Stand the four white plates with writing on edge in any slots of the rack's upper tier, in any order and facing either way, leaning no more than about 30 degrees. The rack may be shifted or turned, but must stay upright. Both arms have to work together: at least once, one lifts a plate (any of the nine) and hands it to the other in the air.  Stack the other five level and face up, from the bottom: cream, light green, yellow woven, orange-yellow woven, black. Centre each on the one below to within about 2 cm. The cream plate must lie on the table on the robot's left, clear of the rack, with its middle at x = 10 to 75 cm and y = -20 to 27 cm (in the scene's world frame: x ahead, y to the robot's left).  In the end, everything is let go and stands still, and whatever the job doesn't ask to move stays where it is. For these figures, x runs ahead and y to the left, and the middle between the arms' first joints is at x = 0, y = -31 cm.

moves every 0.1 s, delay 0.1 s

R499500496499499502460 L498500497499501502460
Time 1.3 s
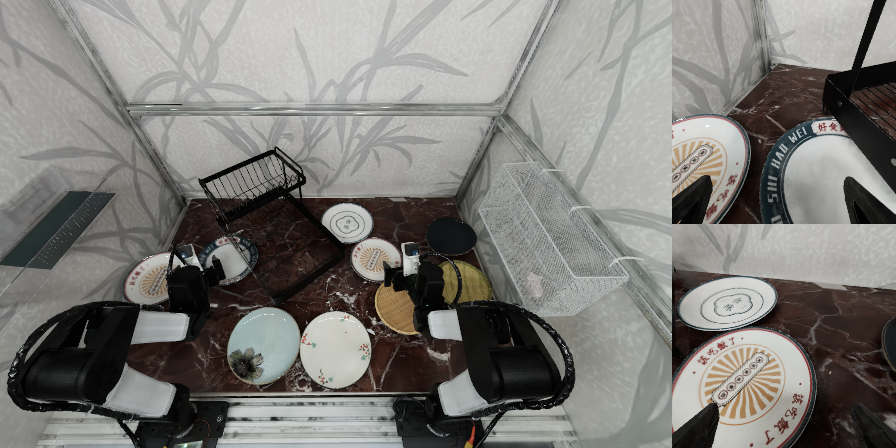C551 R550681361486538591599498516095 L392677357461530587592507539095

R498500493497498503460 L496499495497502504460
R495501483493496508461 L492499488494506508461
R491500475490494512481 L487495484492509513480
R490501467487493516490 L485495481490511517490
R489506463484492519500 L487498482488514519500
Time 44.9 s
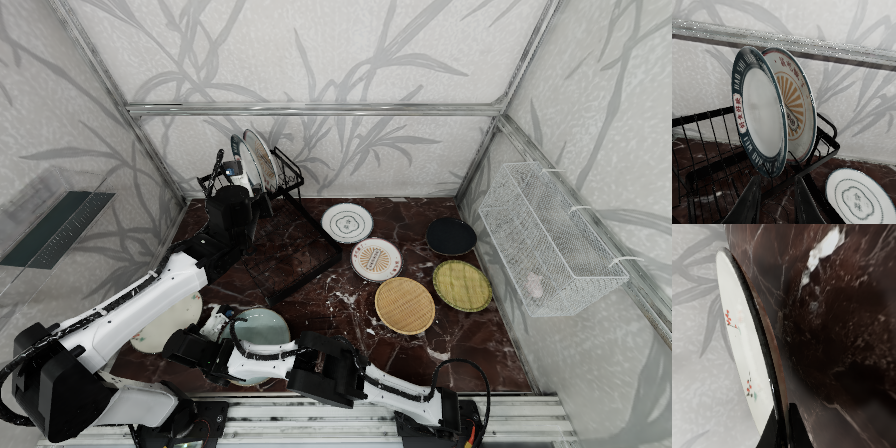C551 R395689307428553545545585472006 L446615376495516599599490507023

R499497500
R500499499
R500501498499500500495
R501507496498500499495
R502512495496501499495
R502517494496501499495
R502521494496501498495
R502520494497501499495
R501518495497500499495
R501517496497500497519
R499514498496501496519
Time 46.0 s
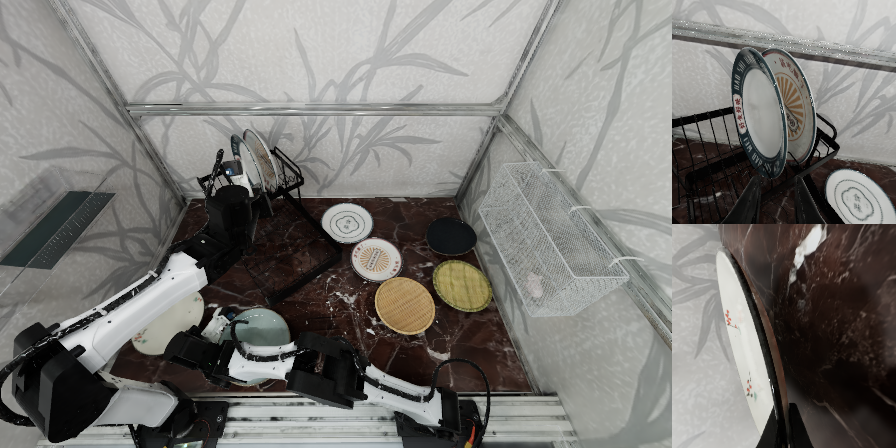C551 R396690306428554545545584471007 L446615376495516599599490507023

R500513498494501493515 L502501497500501502500
R503516497492500488500 L505503495500503504500
R517523490492500485500 L513508489499508510500
R531532483492500483500 L519511483499512515500
R539534479492500483500 L524511481500515519500
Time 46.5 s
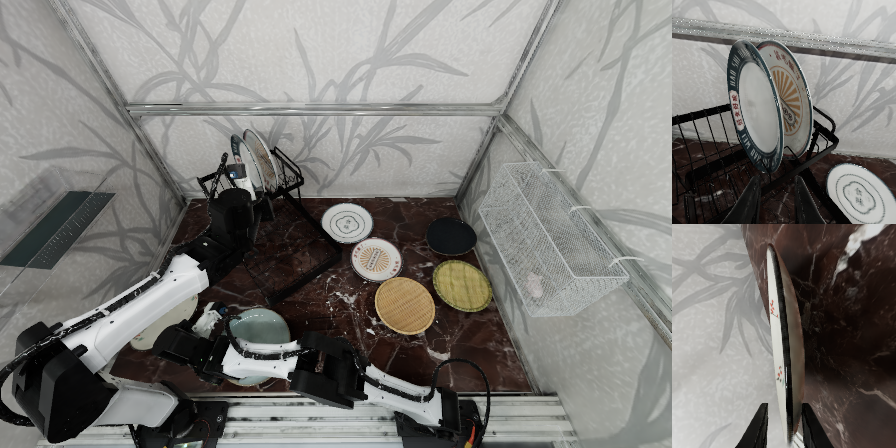C551 R393682307427551545541586470024 L448618375498517598600495503023

R538523477493500486500 L526508482501517521500
R531511481495500489500 L527507486502518522500
R529512485495500489500 L527509488502518522500
R534520488495499486500 L528511490502519522500
R541528489495498484500 L528512491502519523500
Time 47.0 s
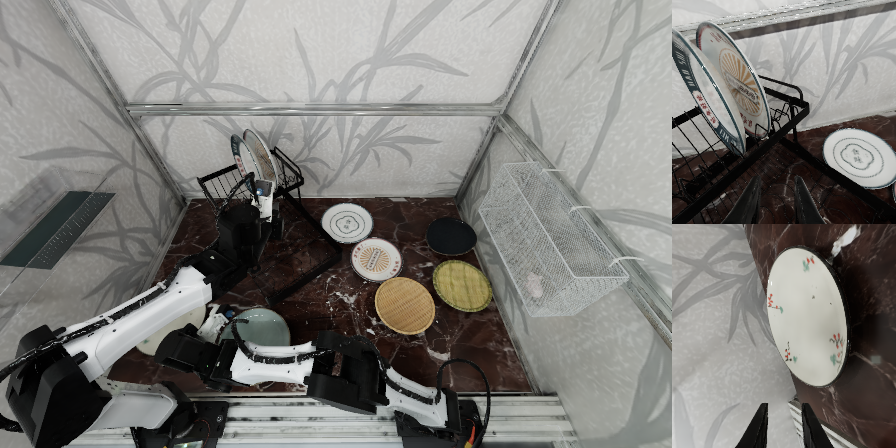C551 R401673301426552543541585469024 L458625370513521597597519483023

R549531488495497483500 L529514493502519522500
R553530487496496484500 L529517494502519523500
R542532489496496485500 L523517496501515518500
R540533490497495486516 L521519497501514517500
R541536490497494486516 L521520497501513516500
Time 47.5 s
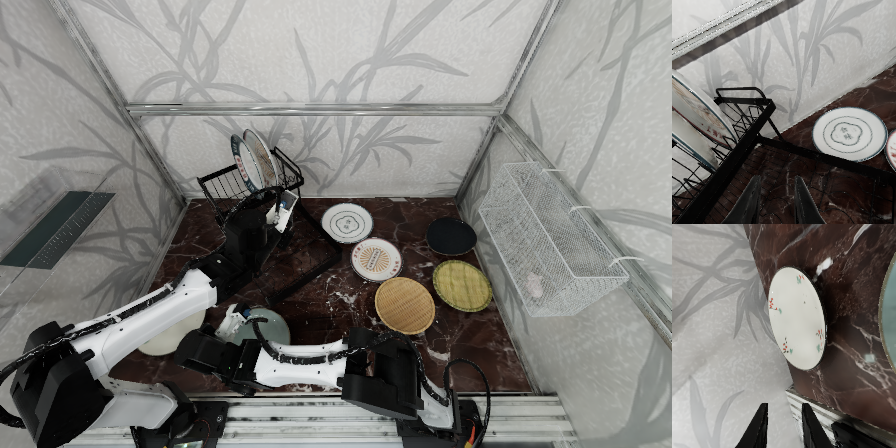C551 R414666298426552542543585469028 L467629367528524593584541464023

R550541488498494486508 L523520497501514517500
R551537488498494487500 L525522496501515518500
R550534490499494489500 L524521496501515518500
R548533491499494490500 L524520495501516518500
R549534492499494490500 L524519494501516518500
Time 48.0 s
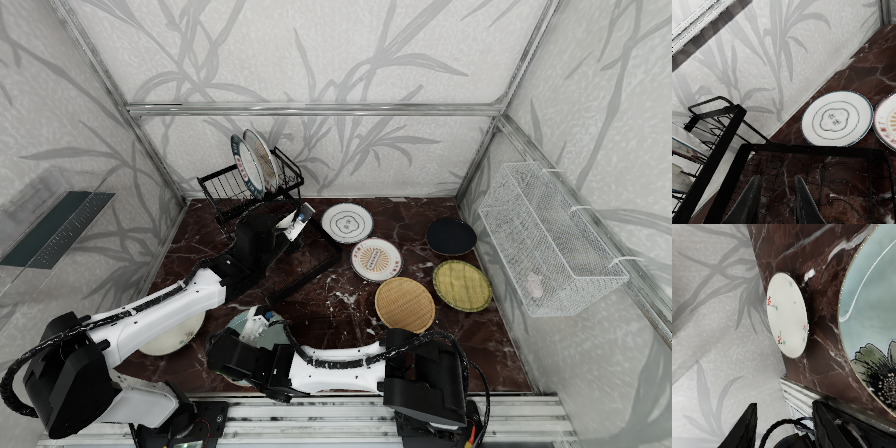C551 R430664295423550540543586474039 L474636366537530588568556452023

R549536492499494490500 L525518494501516518500
R549536492499494491500 L525516494501516518500
R549537491499494491500 L525514494502516518500
R546539491499493490500 L523512494502515516500
R542540492498493490500 L522511494502515516500
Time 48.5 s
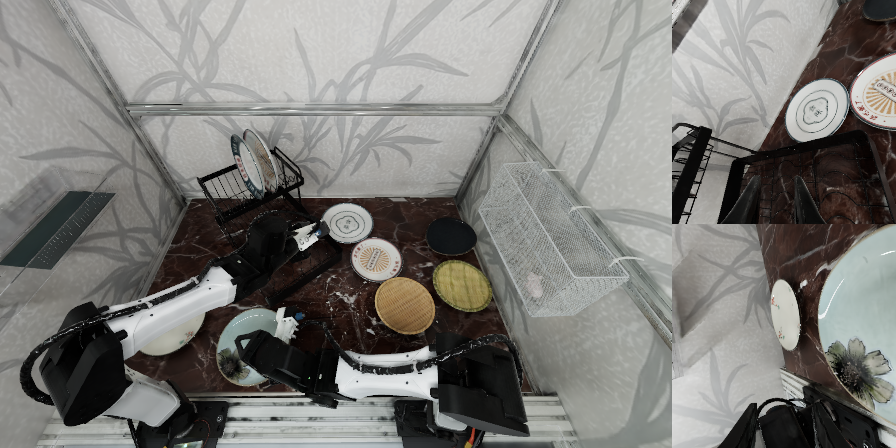C551 R447662293419544539539590480039 L482643364546538580545568442023

R542542492498492489500 L522512494502515516500
R543546491497492489500 L523513493502515516500
R542551491497491488500 L524515492502516517500
R537554491496490487500 L523515492501515516500
R530553492496491487500 L519513494501513514500
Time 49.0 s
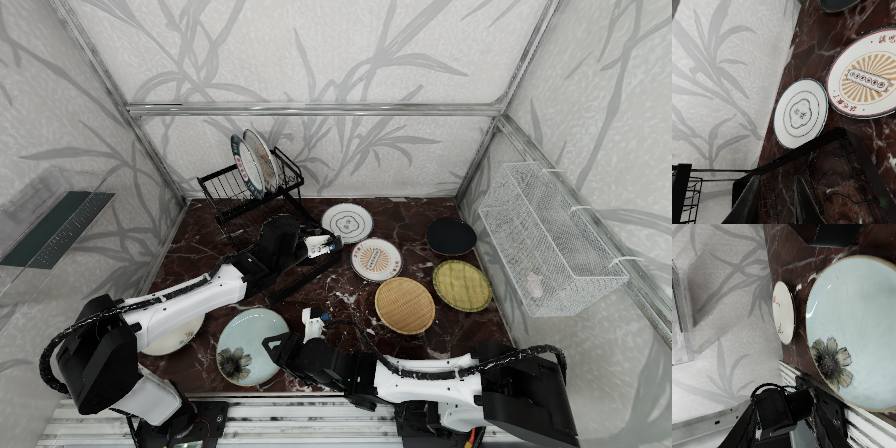C551 R462664293415539536535592485039 L489648362551545573522575438023

R523553491495491487500 L517511495501512513500
R519552491495491487500 L515510495501511511500
R517551492494492486500 L514509496501510510500
R516551492494493486500 L512509496500509509500
R515552491493494485500 L511507497500508508500
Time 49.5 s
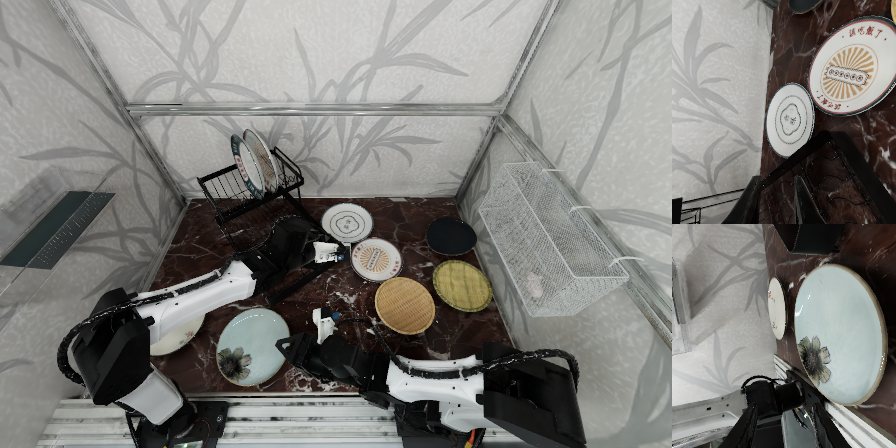C551 R467668293412537531535593489039 L494651360554551567504578438023

R515552491493494484500 L510506497500507506500
R514554492493495484500 L510506497500506505500
R514556493492495483500 L510506497499506505500
R514558493492495483500 L510506497499506506500
R513554492492496483500 L508504498499505504500
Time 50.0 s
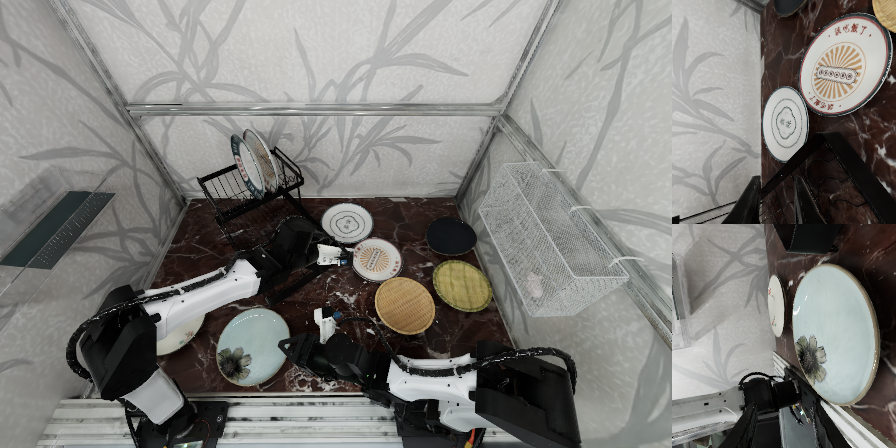C551 R468670293411536529535593490039 L496653360554554564495579438023

R513551491492496484500 L506503498499504503500
R513548491492496484500 L505503498499503502500
R513549491492497484500 L505502499
R514550491492497483500 L505502499
R514550491492497483500 L505502499
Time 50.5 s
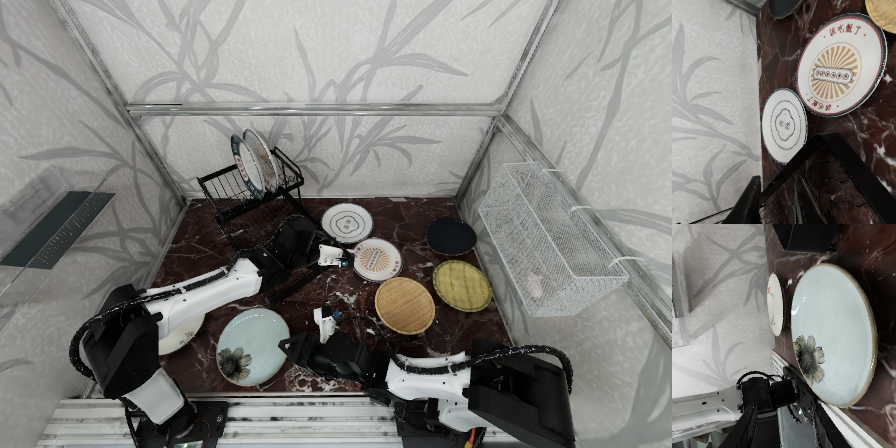C551 R468671293411536528535593491039 L497654359555555563492579439023

R513545492492498484500 L504502499
R511533494494499488500 L503501499
R508522496496499491500
R506514498497500494500
R503508499498500496500
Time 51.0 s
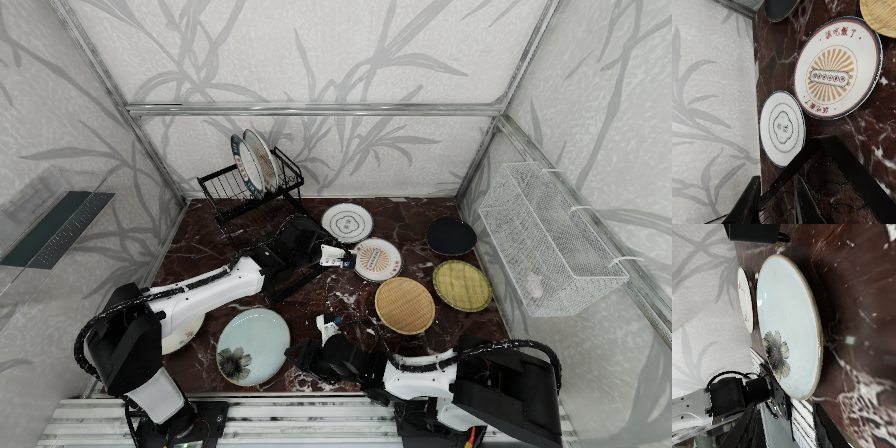C551 R471681291415548523546588487039 L498654359555556562490578438023

R501504499
hold
hold
R498497501
R498497501
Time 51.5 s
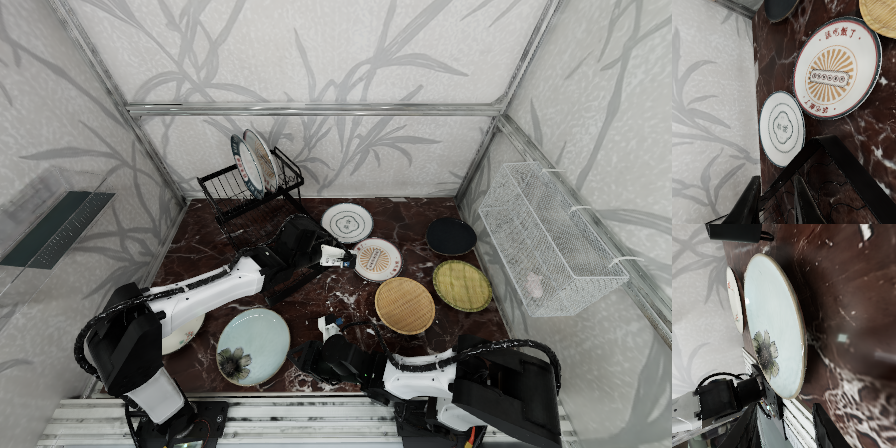C551 R472684291417551523549586486039 L498654359555556562490578438023

R498497501
R498497501
R498497501
R498497501
R498497501
R498497501
R497501502
R495505502
R491514505501501502500
R487519507501501504500
R478515510501501505500
R471505512502501507500
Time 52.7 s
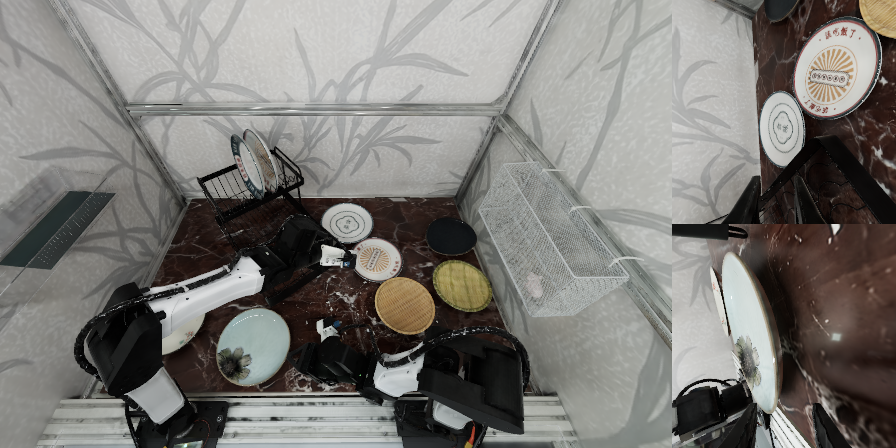C551 R471692292419554522552584484039 L498654359555556562490578438023

R466494513502501507500
R468495511501501505500
R480496506501501503500
R490498502
hold
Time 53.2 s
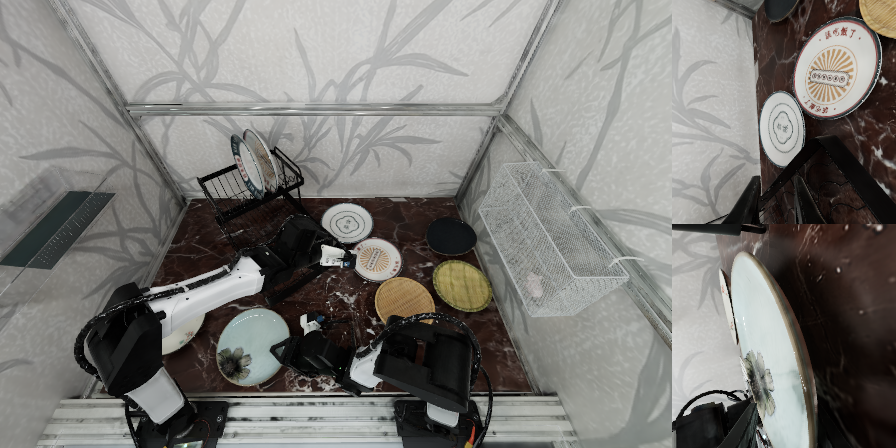C551 R459692296416549523547587486039 L498654359555556562490578438023

hold
R500501500500501500461
R500501500500501500461
R500500501500501501483
R497493501501501504494
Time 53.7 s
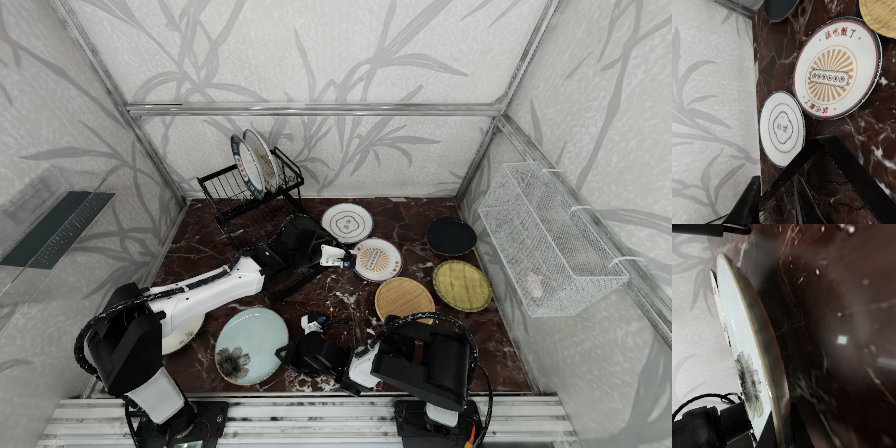C551 R460695296418552523550585485007 L498654359555556562490578438023

R497493501501501504494
R497493501501501504494
R497494500501500504494
R496494499501500504494
R494492494502500503494
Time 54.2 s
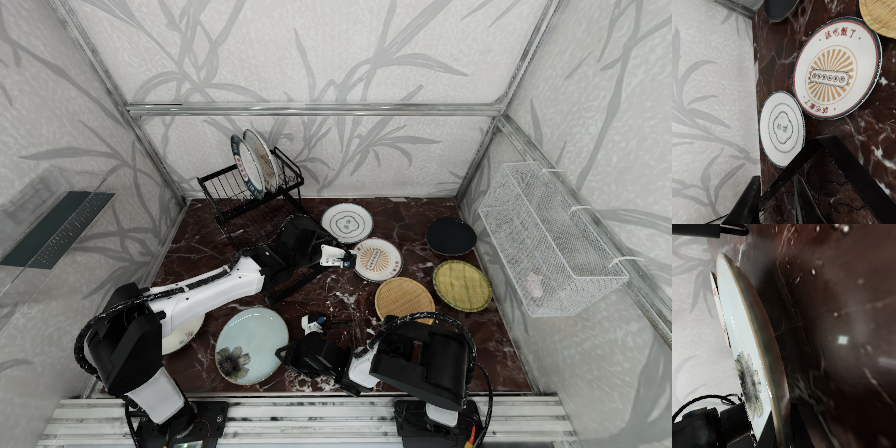C551 R460695296418552523549585484007 L498654359555556562490578438023

R492490489502500503494
R491479486501499503494
R491469486501499503494
R490454491501499504494
R487441496503500506494
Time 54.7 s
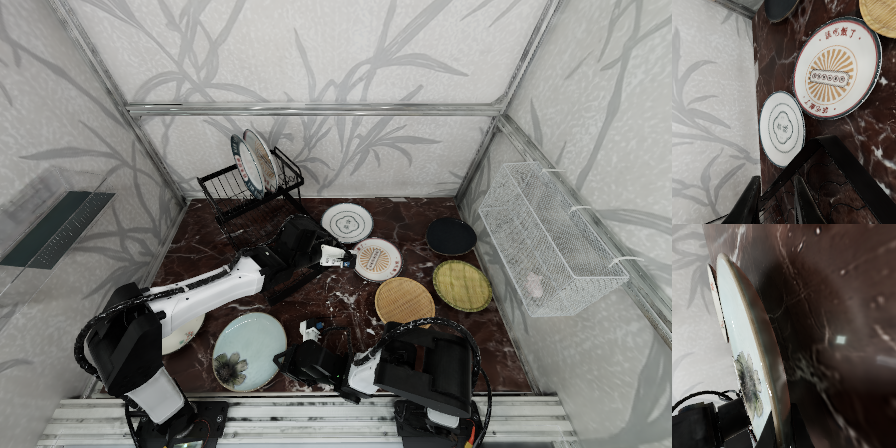C551 R459694292419554523552584484007 L498654359555556562490578438023

R477429507505502509494
R468423515507503511494
R460438520506503509494
R456455521506502507494
R460471520505501504494
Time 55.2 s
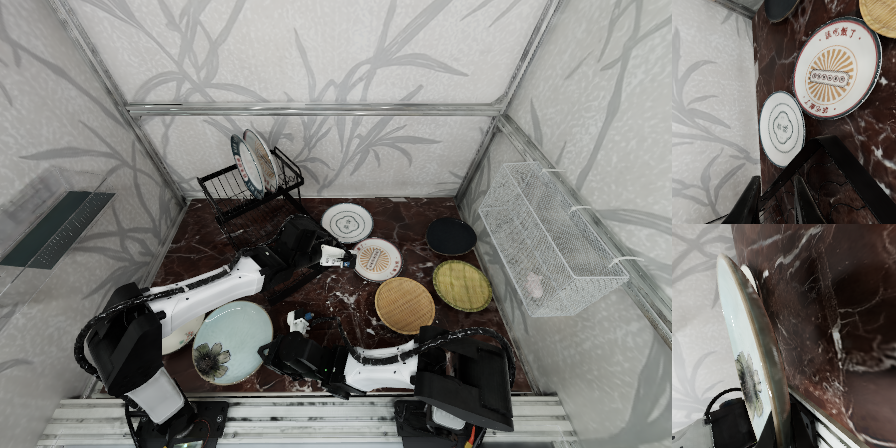C551 R451677294418550527548587485007 L498654359555556562490578438023

R459485518503501502494
R459490516503500501494
R454488516503500502494
R451483516503500503494
R450480514503500504494
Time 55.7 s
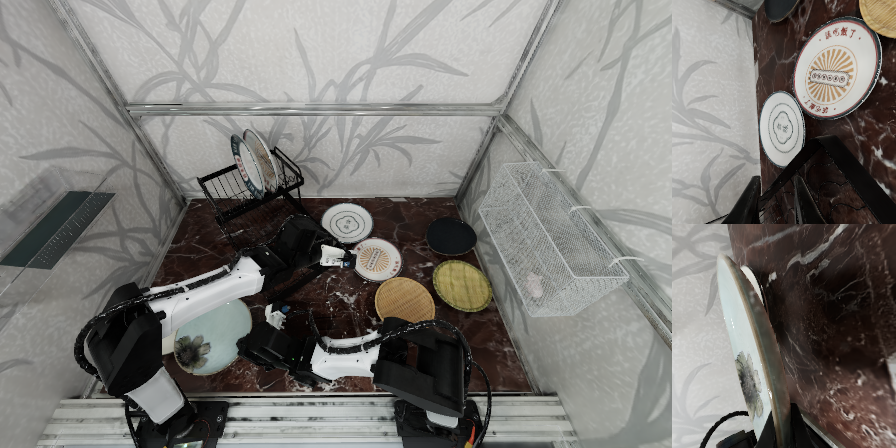C551 R436680299421555527553584484007 L498654359555556562490578438023

R450480513502500504494
R450482512501500504494
R450484511500500503494
R451485509500500503494
R451485508500499503494
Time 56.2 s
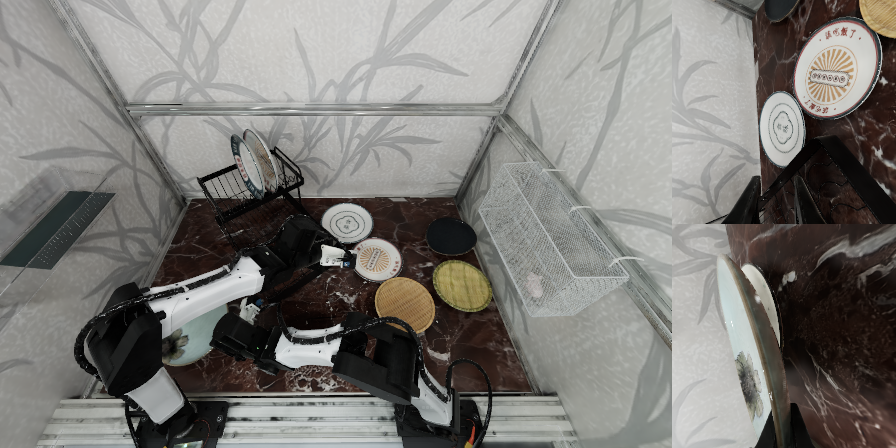C551 R418682304423557527555582483007 L498654359555556562490578438023

R465482504500499504494
R469483507500499505494
R472483508500499506494
R467482511501499508494
R469481510501498508494
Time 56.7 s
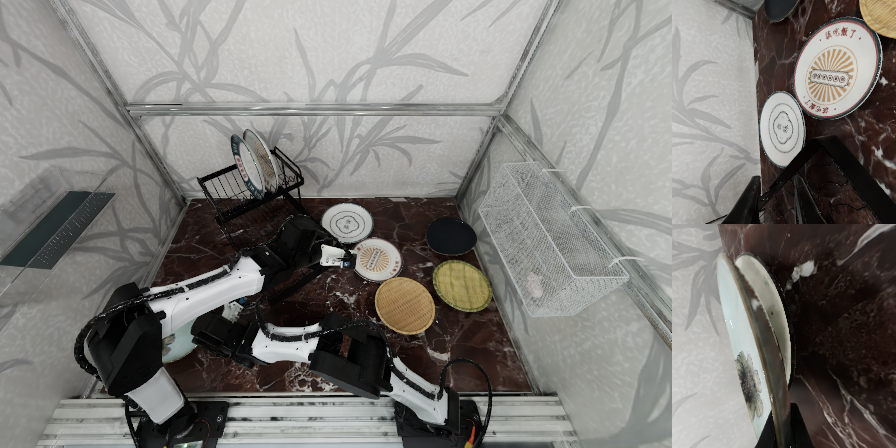C551 R407686306424560526557580482007 L498654359555556562490578438023

R474479508501498508494
R477475507501498508494
R479473507501498509494
R480473508501498509494
R481474509502498509494
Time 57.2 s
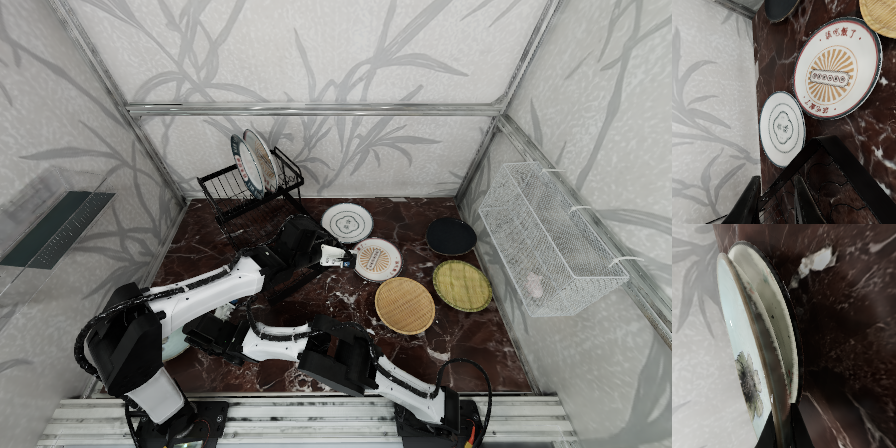C551 R401689307424560525558580482007 L498654359555556562490578438023

R482475510502499509494
R483475512502499509494
R485474511502499509494
R488473510502499508494
R490473509502499508494
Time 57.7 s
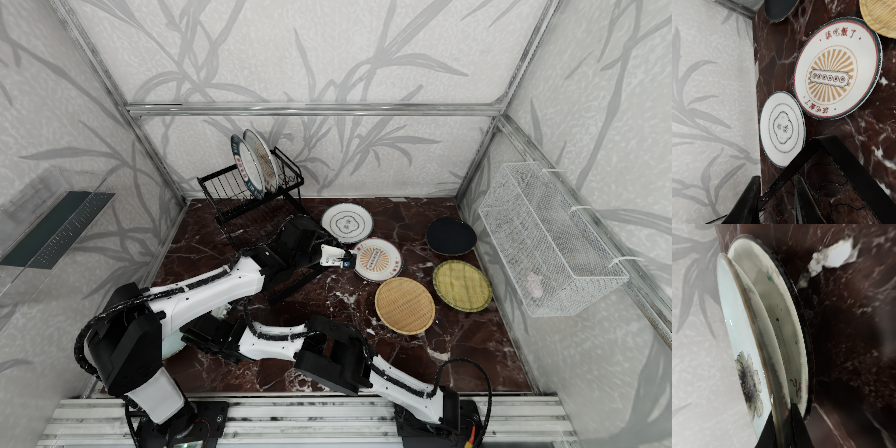C551 R398690308423559524556581482007 L498654359555556562490578438023

R490473508502499508494
R490473508502499508494
R490473508502499508494
R490474507502499507494
R492478505502499506494
R494485501502499505494
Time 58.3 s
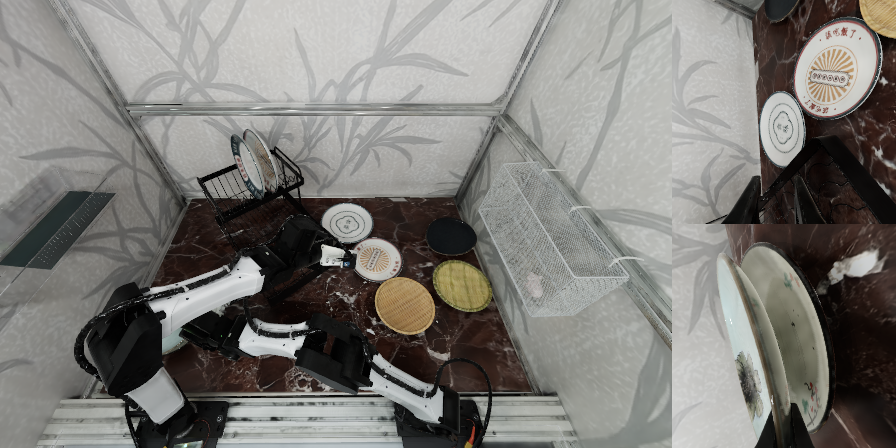C551 R397687310421557524554582482007 L498654359555556562490578438023

R497492499501499503494
R498495498
R499496498
R499497499
R500497499
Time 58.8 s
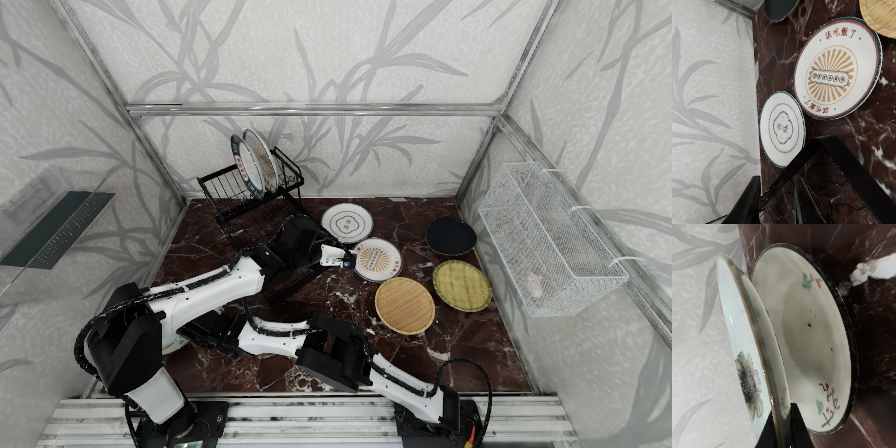C551 R395684311419554524551584483007 L498654359555556562490578438023

R500498499
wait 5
R501502500
R501505502
R501511505499501499494
R500517507
R500522507
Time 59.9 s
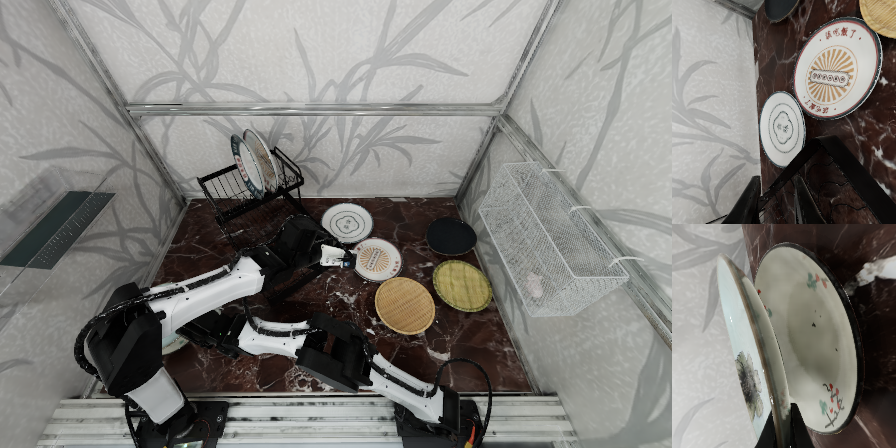C551 R395684311419553524550585483007 L498654359555556562490578438023

R500527508498501498494
R501527507498501497494
R502524506498501497494
R501517505498501496518
R500512505497501495518
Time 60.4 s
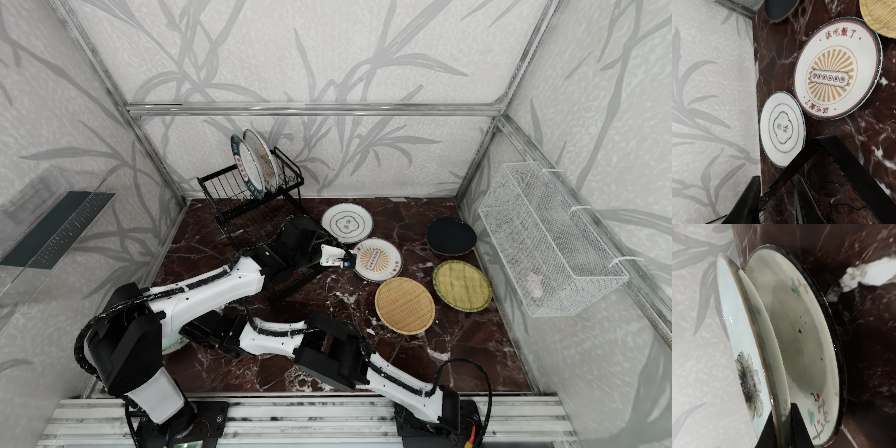C551 R395688312419554524551584483008 L498654359555556562490578438023

R500512505496501490514
R503519504494501484500
R512529501493501480500
R522543498491501476500
R537550493491501476500
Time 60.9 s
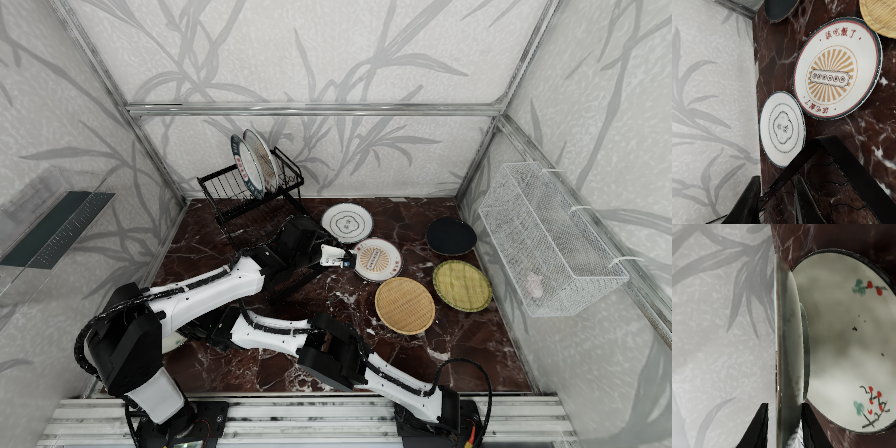C551 R390675313417550524548586484023 L498654359555556562490578438023

R545543490492501479500
R547529490494501483500
R540504492496501488500
R530487493497501494500
R530494491496501494500
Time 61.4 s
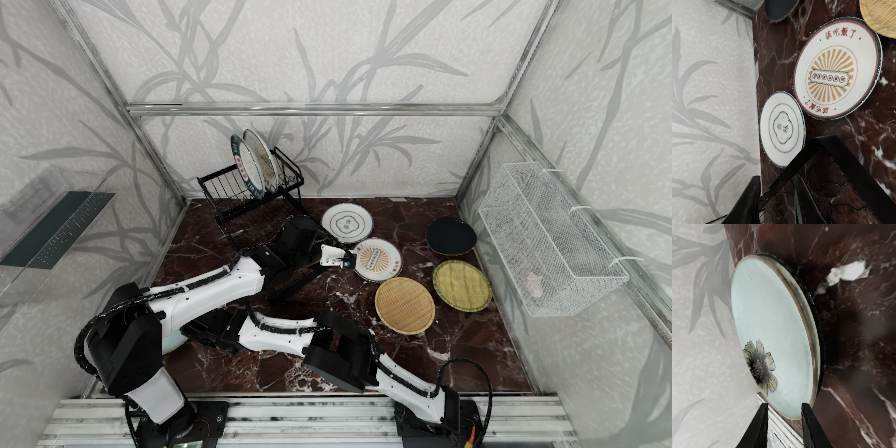C551 R400679310423560522557580481023 L498654359555556562490578438023

R540521482493501492500
R547543473490500490500
R548552469488500489500
R546545469488500492500
R543535467488500496500
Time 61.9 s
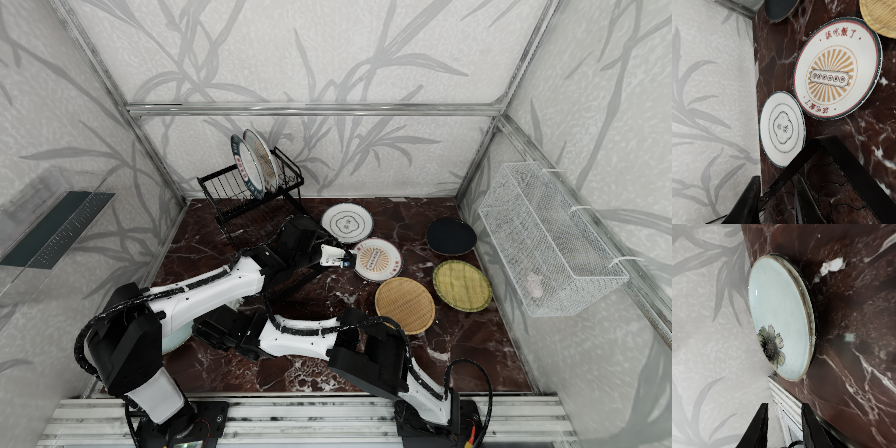C551 R412675305420557521553582479023 L498654359555556562490578438023

R543531464488499497500
R544528466488500498500
R545529468488500497500
R544530471489501496500
R545527474489502495500
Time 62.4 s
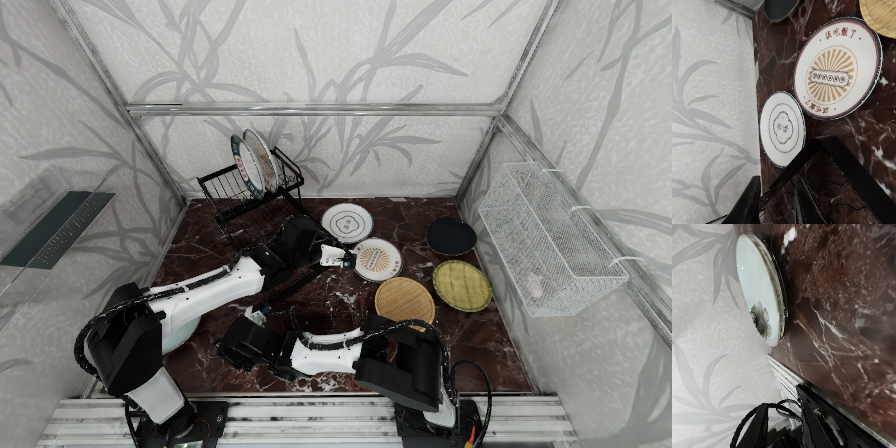C551 R426675294415550515546585473023 L498654359555556562490578438023

R547526475489503495500
R547526478489503494500
R549523484490505493500
R550522489490506492500
R554521491491508491500
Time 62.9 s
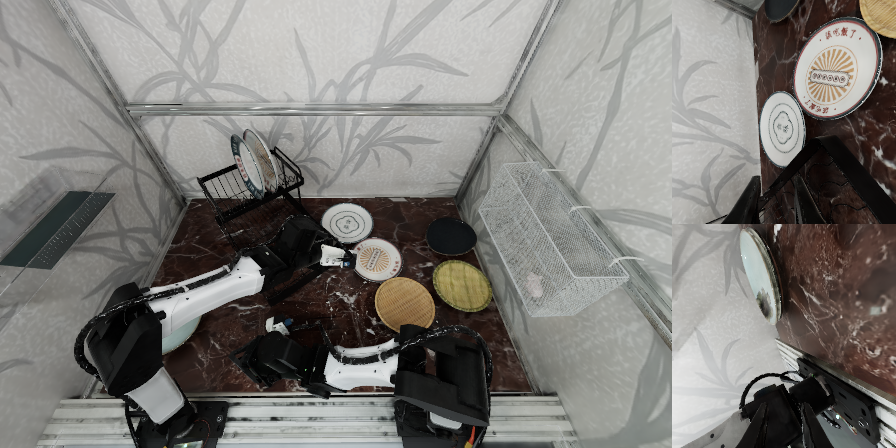C551 R440671287411543514537587467023 L498654359555556562490578438023

R542527494492507489500
R542528499493509487516
R545529503493510485516
R550531504493511483509
R553530508494513482500
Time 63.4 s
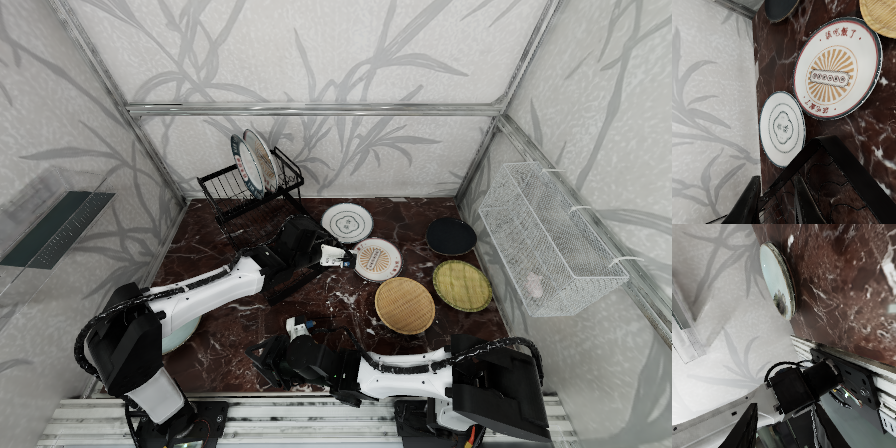C551 R453662286409536519527589462039 L498654359555556562490578438023

R553535511494515479500
R557541515494517477500
R558543519494518475500
R560545521494519474500
R560547522494519473500
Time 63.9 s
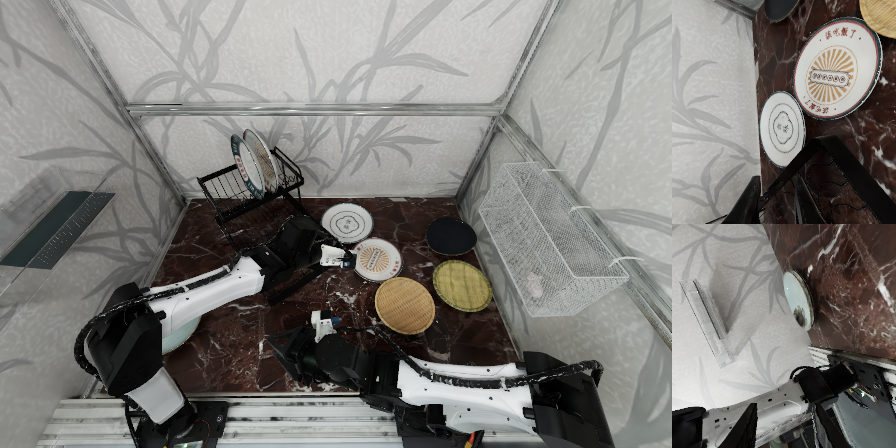C551 R466651291411532533518590460039 L498654359555556562490578438023

R548554515493515473500
R544556513493514473500
R547556514492515472500
R555550518493518472500
R560544521494520473500
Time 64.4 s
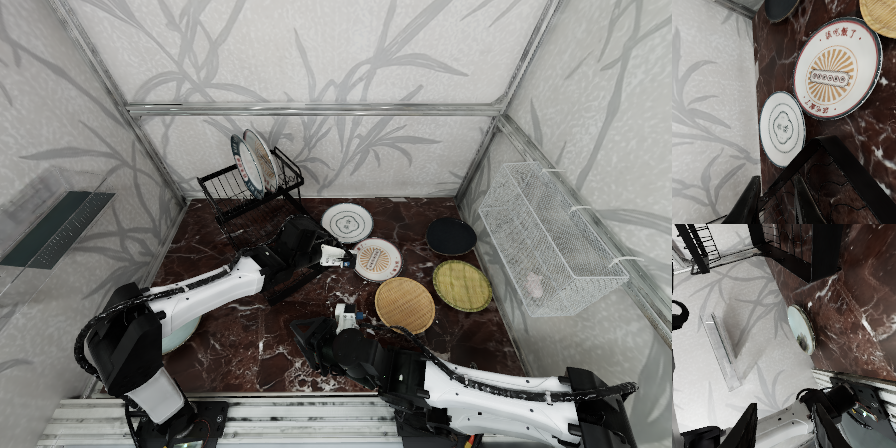C551 R478649298420537547516589458039 L498654359555556562490578438023

R561545520493521472500
R562546520492521472500
R561544519492521473500
R562542517492521473500
R563542515491520473500
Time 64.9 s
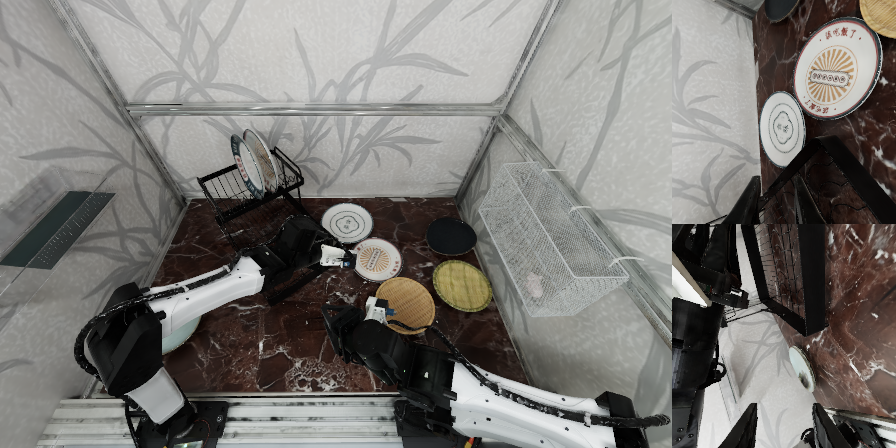C551 R494649307437543564515588455039 L498654359555556562490578438023

R563542514490520474500
R564544511489520474500 L501503499500501501500
R564545508489519475500 L502506499501502501500
R564546506488519475500 L503509498501502502500
R552544501488514477500 L503509498501503502500
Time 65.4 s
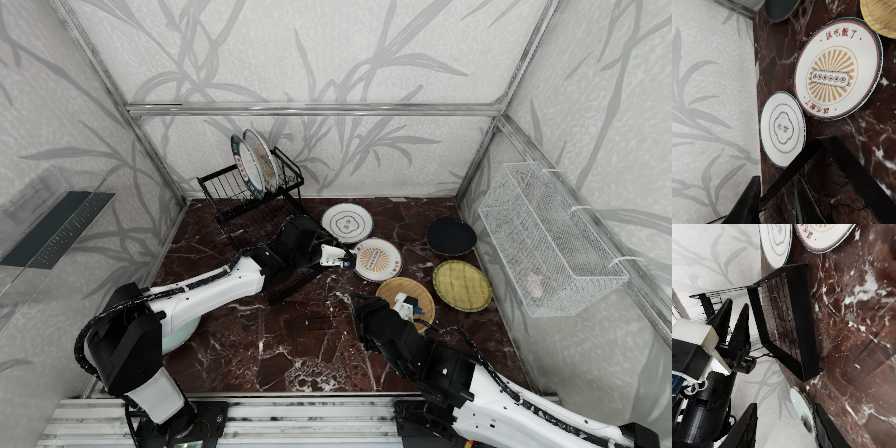C551 R511651315457548576511587452039 L499654359556555562490578439023

R552549498486513477500 L503515497501504504511
R555553497485513477500 L503519496501505505511
R558554497484514477500 L504521495501505505506
R558558494483514477500 L506527494501507506500
R557559491481512478500 L507531493501508507500
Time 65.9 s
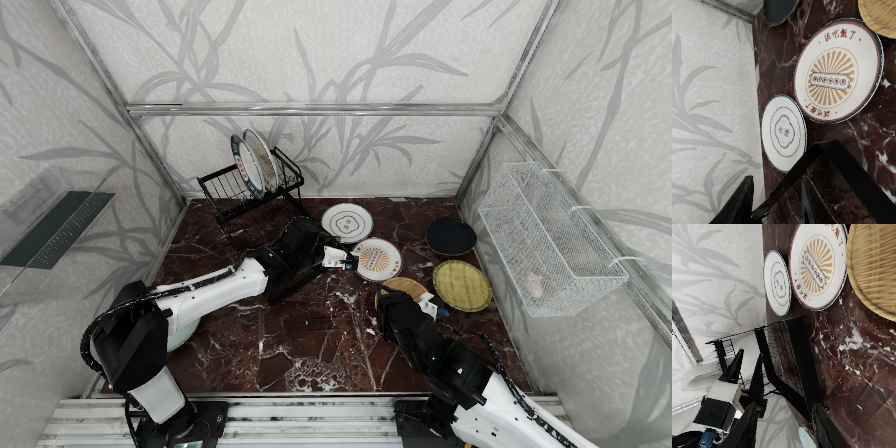C551 R527652321475549583505587450039 L500656359556555562487579441033

R544556487481508480500 L505526494501507506500
R539554486481506482500 L505524493501507506500
R540555485480506484500 L507524491501508506500
R549559485480509485500 L509529490502509507500
R549557485480510486500 L509533489501510507500
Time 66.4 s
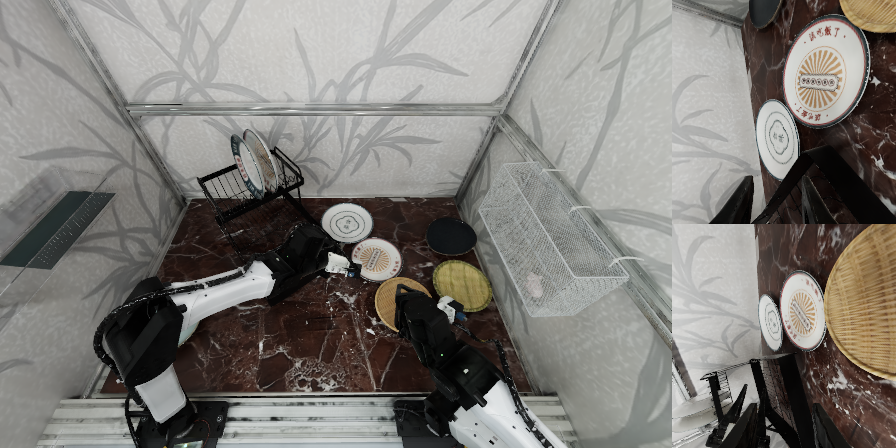C551 R542658323492553585504585447039 L503662359557556560480580444033

R545557483480508488500 L509536489501510508500
R543556483480507490500 L509534490502511508500
R540554483480507492500 L509530490502510508500
R537554483481505494500 L509530489502511508500
R536553483482505497500 L508529490502511508500
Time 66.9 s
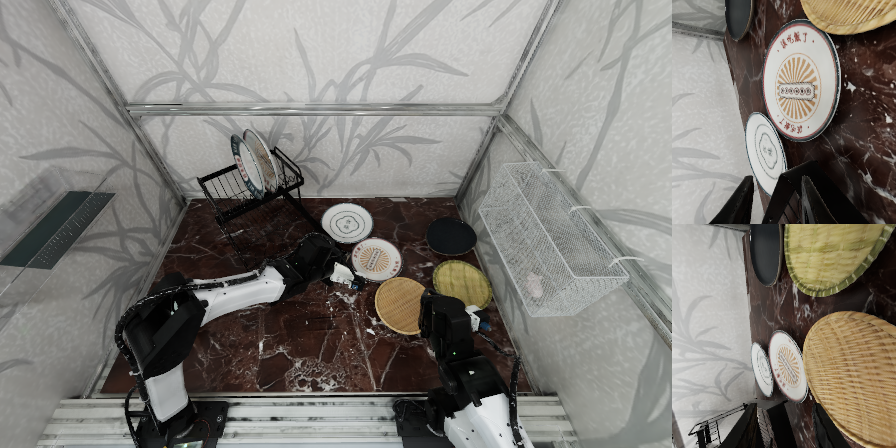C551 R561666324511555583499583444039 L507672357558560556469579448033

R533553482482504499500 L507528491502511507500
R531550482484503501500 L505527492502511507500
R527549484485502504500 L505524492502510506500
R525550484485502506500 L504522492502510506500
R514547486485499507500 L503519492501509505500
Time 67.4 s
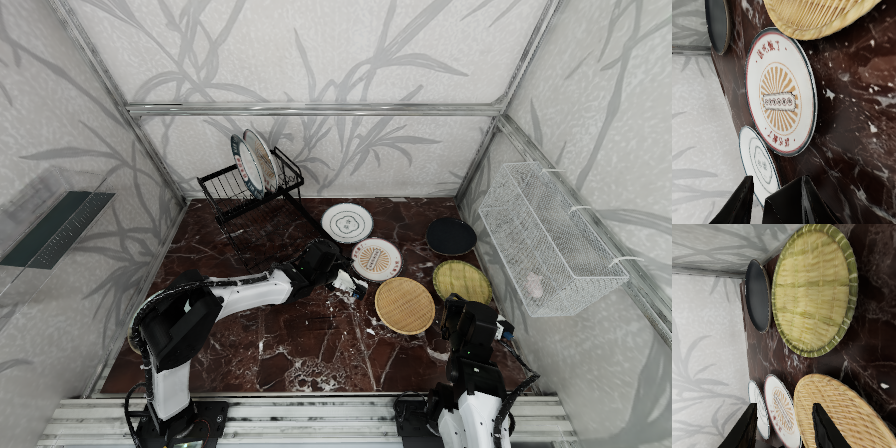C551 R579672324525555580494583445039 L510679356558562553459579454033

R507542487488498508500 L502518493500508504500
R504538487489498509500 L501516494500508504500
R504538486489499511500 L500516494500507504500
R501539486489499512500 L500514495500506503500
R497539486489499512500 L499513496500505503500
